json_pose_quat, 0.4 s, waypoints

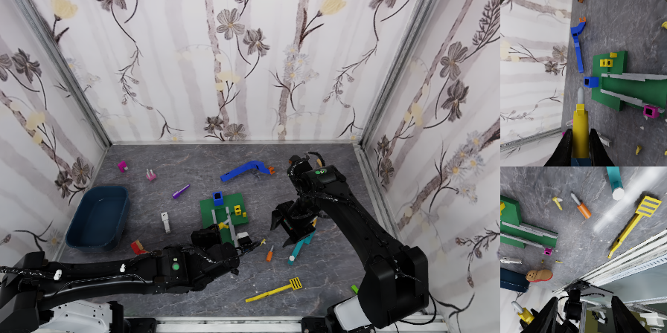R 210 -146 190, -15 43 -89, -84 -53 -12, 50. L 223 36 196, 86 -11 -49, -51 -15 -85, 14. Camera -128 -65 903, 64 0 -77, 0 -100 0
{"right": {"position": [0.210, -0.146, 0.190], "rotation": [0.159, -0.859, 0.456, 0.169], "gripper": 0.050}, "left": {"position": [0.223, 0.036, 0.196], "rotation": [0.288, -0.637, 0.584, -0.413], "gripper": 0.014}}

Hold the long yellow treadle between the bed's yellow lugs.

{"right": {"position": [0.139, -0.224, 0.079], "rotation": [0.075, -0.802, 0.585, 0.093]}, "left": {"position": [0.223, 0.036, 0.197], "rotation": [0.288, -0.638, 0.583, -0.414], "gripper": 0.000}}
